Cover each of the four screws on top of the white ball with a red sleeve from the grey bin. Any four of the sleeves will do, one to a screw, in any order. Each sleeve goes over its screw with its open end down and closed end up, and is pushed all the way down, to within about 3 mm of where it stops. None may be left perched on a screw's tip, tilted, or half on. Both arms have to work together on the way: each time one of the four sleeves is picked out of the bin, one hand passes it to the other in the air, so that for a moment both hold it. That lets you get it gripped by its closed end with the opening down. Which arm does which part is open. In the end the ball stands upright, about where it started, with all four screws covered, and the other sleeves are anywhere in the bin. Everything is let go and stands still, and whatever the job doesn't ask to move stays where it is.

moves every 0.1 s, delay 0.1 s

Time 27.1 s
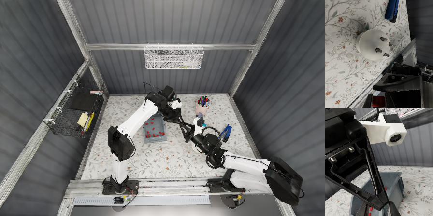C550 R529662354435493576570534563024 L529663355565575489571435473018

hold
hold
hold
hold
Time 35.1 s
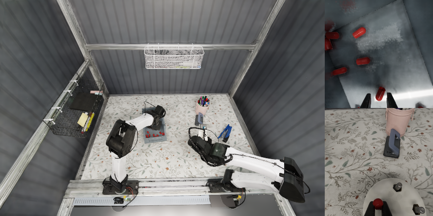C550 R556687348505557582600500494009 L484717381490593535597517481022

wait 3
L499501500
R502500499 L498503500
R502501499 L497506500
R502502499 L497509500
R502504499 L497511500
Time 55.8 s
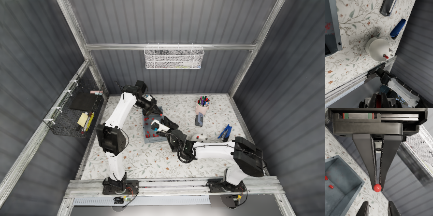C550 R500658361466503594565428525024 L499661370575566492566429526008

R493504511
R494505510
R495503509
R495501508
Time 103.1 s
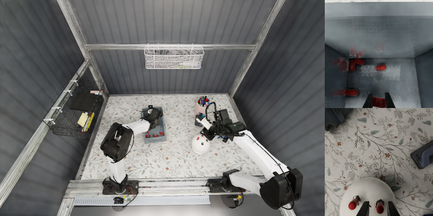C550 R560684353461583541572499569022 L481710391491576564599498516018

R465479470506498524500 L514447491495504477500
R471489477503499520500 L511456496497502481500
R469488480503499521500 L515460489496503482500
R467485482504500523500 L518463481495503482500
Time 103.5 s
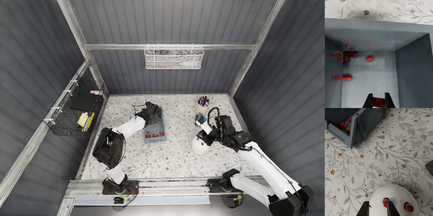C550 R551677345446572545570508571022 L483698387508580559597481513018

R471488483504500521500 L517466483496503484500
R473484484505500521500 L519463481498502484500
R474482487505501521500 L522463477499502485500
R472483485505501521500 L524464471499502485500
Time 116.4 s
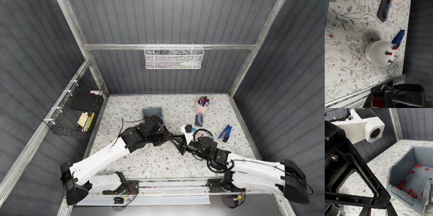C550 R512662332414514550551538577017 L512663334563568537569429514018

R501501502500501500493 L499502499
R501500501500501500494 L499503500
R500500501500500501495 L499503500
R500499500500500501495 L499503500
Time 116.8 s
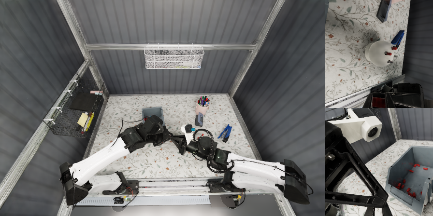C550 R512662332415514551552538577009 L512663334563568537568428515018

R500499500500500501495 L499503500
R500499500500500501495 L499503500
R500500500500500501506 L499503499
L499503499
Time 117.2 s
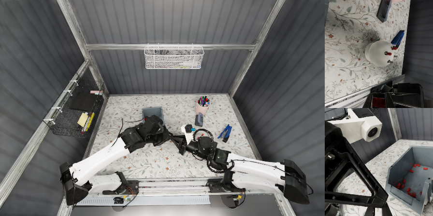C550 R512662332415514551552538577009 L512663334563568537568428515018

L499503499
L499503499
L499503500
L499503500
L499503500
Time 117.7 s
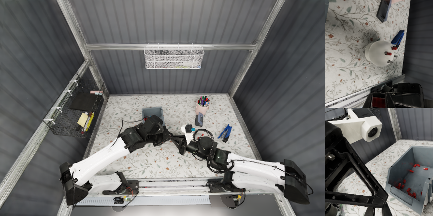C550 R512662332415514551552538577009 L512663334563568537568428514018

L499503500
L499503500
L499503500
L499503500
L499503500
L499503500
L499502500500500501514
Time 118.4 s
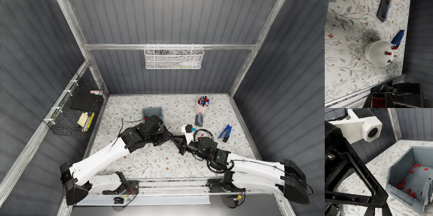C550 R512662332415513551552538577009 L512663334563568537568428514018

L499502500500500501508
L500501500
L502500500
hold
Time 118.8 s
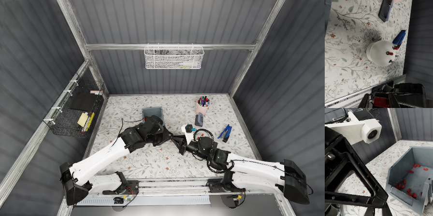C550 R512662333415513551552538576009 L511663334563569536569429515027

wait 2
L499498500
L498497501
R502500498 L490493506501500501500
R505500497 L483489511501499502500
R518503497499502495500 L475495525501498508500
R532507497498505491500 L469501540503495514500
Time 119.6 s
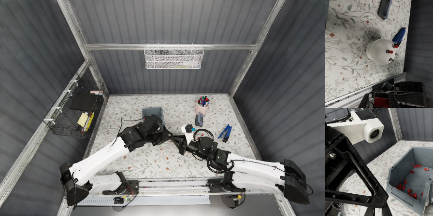C550 R512661332414512550551539577009 L511663334565569533569429512027

R552518500496509483500 L459515559505491522500
R565533504493513474500 L453525567507489527500
R570561509487516461500 L462514568511493525500
R571578509482517454500 L465504571515494524500
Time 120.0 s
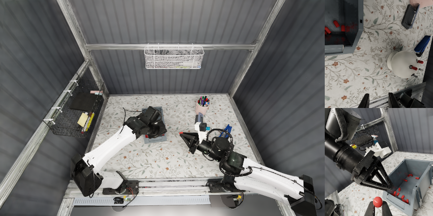C550 R527650332418505557555536575009 L502674347546584530583448519027

R574585507480517452500 L465500575517494524500
R579587503479517451500 L463502576517493525500
R581582499478516453500 L462503577516493525500
R581577495478515455500 L461503578516493526500
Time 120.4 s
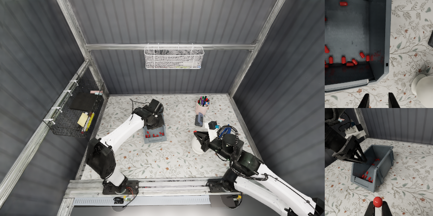C550 R547659338437530572578522559009 L495684365524591534593469518027

R568575493478511462500 L460501578517493526500
R555573490479506468500 L460500576517493526500
R534565488480501476500 L465493565516493521500
R520561486482498482500 L471486556516493517500
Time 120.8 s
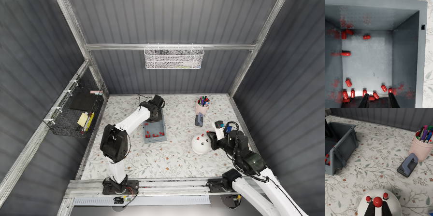C550 R566669343462548579591503542009 L487694383500593537598493517026

R510554483482496487500 L478477540515494510500
R508548483483497489500 L483472531515494506500
R508541484484499491500 L485471525514494503500
R508540484484500491500 L487471524513494502500
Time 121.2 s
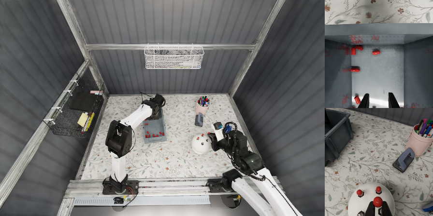C550 R568673343463552577590498544009 L484697389491591540599503517026

R508540484484500492500 L488471523513494501500
R509540484484500492500 L488472523512494501500
R509537485484500492500 L489475520511494500500
R508530485486500494500 L492481513508496500500
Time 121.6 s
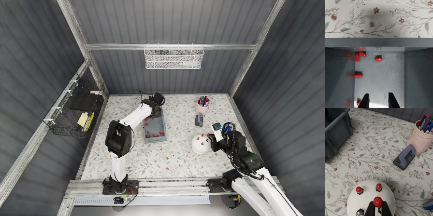C550 R568677343464555575589497545009 L482694393489589545598503519026

R506522487489500495500 L496489505505497500500
R505516488492500497500 L499492501
R503512491494500498500 L501493499
R502508493496500498500 L502494498
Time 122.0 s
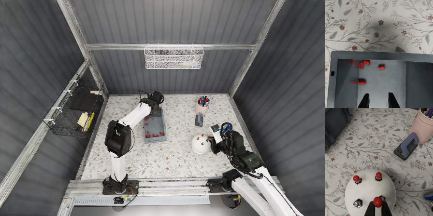C550 R569682341466562571589497545009 L480691396486586549598503522026

R501504496 L502495498
R501500498 L501497499
hold
R501498501 L501502499
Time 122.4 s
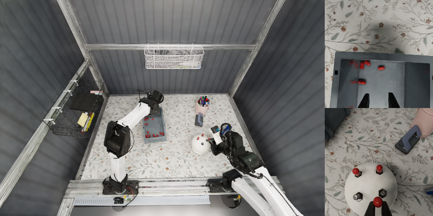C550 R570684339467565568589498545009 L480689396487586550597502523026

R500498501 L501503499
R500498501 L500503499
R500498501 L500502499
R500498501 L500502499
R499498501 L500503499
R499498501 L500502499
R500498501 L500502499
R500499503 L500509503504501501506
R500499504 L500517506509501502506
R500499507 L498529513519500505500
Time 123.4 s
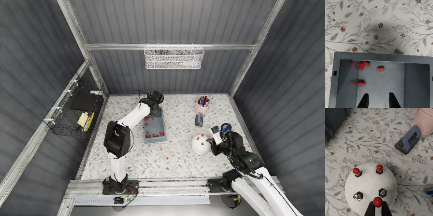C550 R570684339467565569589498545009 L480691395487585551597501523030

R500500509 L498532522528500506500
R500501511 L501531530536500506500
R499501511 L503524537540500506500
R498502508 L505516537536500503500
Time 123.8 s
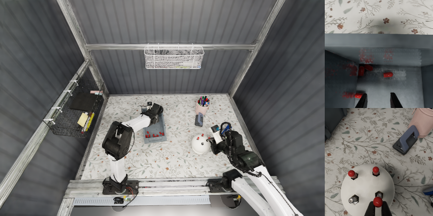C550 R570684341469565569590497544009 L477708395482574565597504522031

R498503506 L506516532528500502500
R498504503 L505515522518500501500
R498505502 L504513514512500501500
R498504502 L503507509508500501500
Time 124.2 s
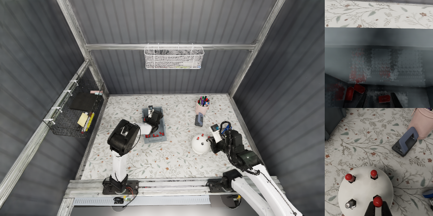C550 R570685343469565569590497544009 L478714402481557580597501523031

R498502502 L502507505504500502500
R498501502 L501509502
R498502501 L500512500
R499502501 L500513499499500503500
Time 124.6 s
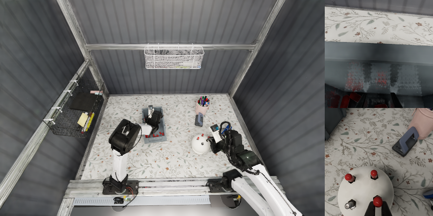C550 R570685343468565569590497544009 L479713404481552584597498523031

R499502501 L500514499499500503500
R499502501 L500512498498500503500
L500507498
L499502499
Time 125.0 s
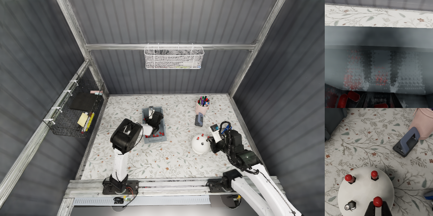C550 R570685343468565569589497545009 L479716404480552583597500523031

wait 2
L501503499
R501500499 L501505498
L502509497
R501500498 L503511497
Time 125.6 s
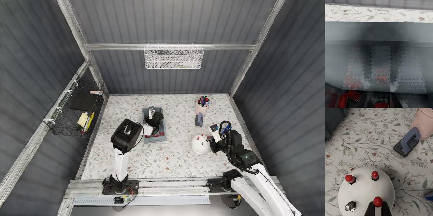C550 R570685343467565569589497545009 L479716404480552583597501523031

R501501498 L503510497
R501502498 L502509499
R501502498 L502508500
R501501498 L501506501
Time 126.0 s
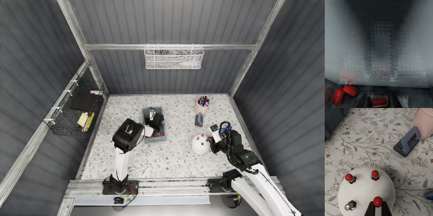C550 R570686343467565569589497545009 L480720403480553583597502522031

L501505500
L501503500
L501502500
L501502500
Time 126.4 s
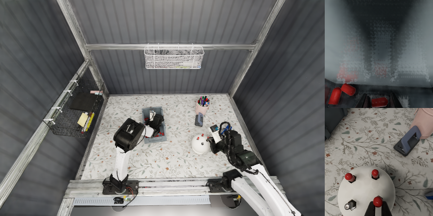C550 R570686343467565569589497545009 L480721403480552583597502522031

hold
hold
hold
hold
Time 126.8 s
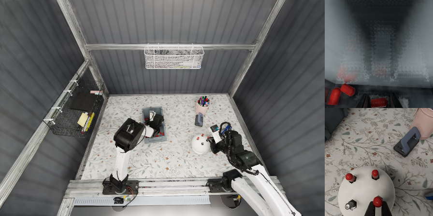C550 R570686343467564569589497545009 L480721403480552583597502523031

hold
hold
hold
hold
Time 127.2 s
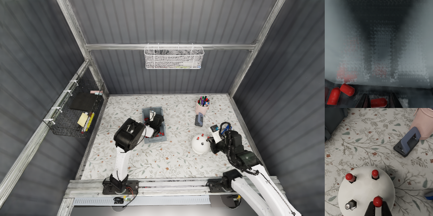C550 R570686343467564569589497545009 L480721403480552583597501523031

hold
R501501500 L500501499500500500495
L500502499500500500495
R501502500 L500501500500500500491
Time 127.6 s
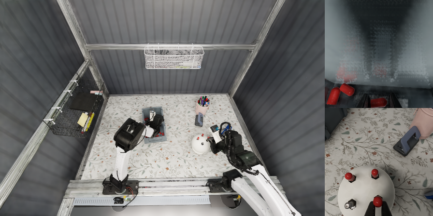C550 R570686343468565569590497545009 L480721403480552583597501523029

R500502500 L499501500499500500491
R500504500 L499501500499500500491
R499505500 L499501500499500500491
R499505501 L499501500499500500491
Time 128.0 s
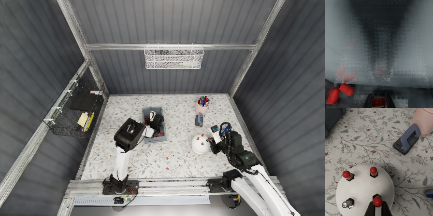C550 R571688342468566568590498544009 L480721403480551583597501523018

R498504502 L499501500499500500492
R498501503 L500501500499501500495
R498503502 L500501499499501500506
R499503502
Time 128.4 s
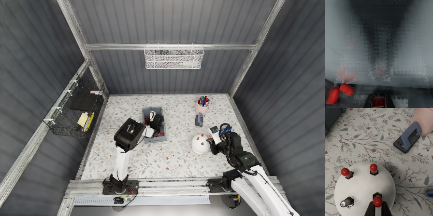C550 R571689342468565569590497544008 L480721403480551583597501523018

R499502501
R499502501
R499503501
R499503501
R499502500
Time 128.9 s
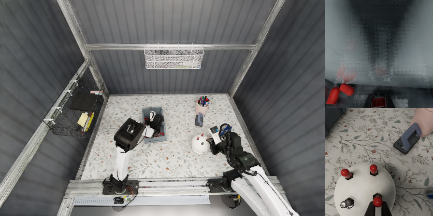C550 R571689343467564569590497544008 L480721403480551583597501523018

R499502500
R500502500
R500502500
R500502499
R500502499
R500502499
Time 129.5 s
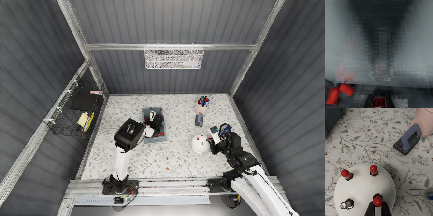C550 R570689343467564570589497545008 L480721403480551583597501523018

R500502499
hold
R500501499
R500501499499500500514
R501501499499500500508
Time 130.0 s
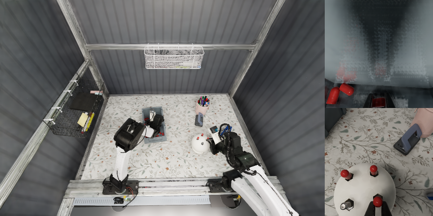C550 R570689343467564569589497545011 L480721403480552583597501523018

hold
R499495501
R499494502
R499494502
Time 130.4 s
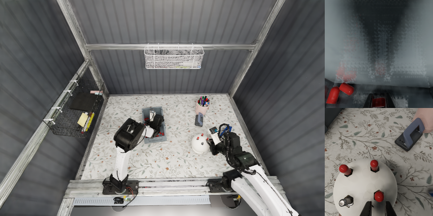C550 R571691342468566567589498545017 L480721403480552583597500523018

R500494502
R500491502
R499489502
R499483503
R499475503
R498477505
